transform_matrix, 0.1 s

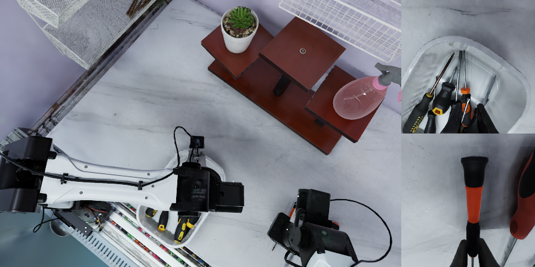R 242 -208 30, 3 1 -100, 2 -100 -1, 12. L 220 54 88, 27 15 -95, 52 -85 1, 19. Camera 148 -5 759, 26 17 -95, 57 -82 0
right matrix: 0.999 0.018 0.029 0.242 0.017 -1.000 0.006 -0.208 0.029 -0.005 -1.000 0.030; gripper: 0.012
left matrix: 0.810 0.524 0.265 0.220 0.501 -0.852 0.154 0.054 0.306 0.008 -0.952 0.088; gripper: 0.019

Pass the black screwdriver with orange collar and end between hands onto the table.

right matrix: 1.000 0.000 -0.013 0.234 0.000 -1.000 -0.003 -0.211 -0.013 0.003 -1.000 0.019; gripper: 0.000
left matrix: 0.797 0.538 0.277 0.222 0.502 -0.843 0.191 0.059 0.336 -0.013 -0.942 0.083; gripper: 0.018
